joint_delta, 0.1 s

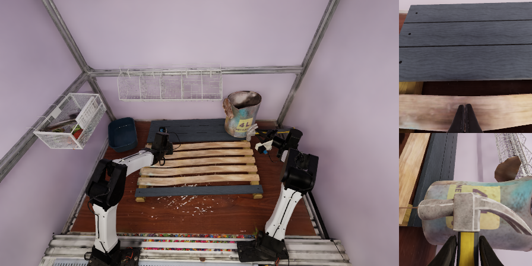R joints -28 128 76 40 -73 -98, 521 -399 144, 71 70 -8, 10 1 99, 25. L joints -24 121 81 -3 -16 -15, 526 122 65, 74 -2 -67, -4 -100 -1, 0. Camera -85 -61 878, 65 -2 -76, -5 -100 -2

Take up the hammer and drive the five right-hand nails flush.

R500532489541503505475 L499514478485501497500
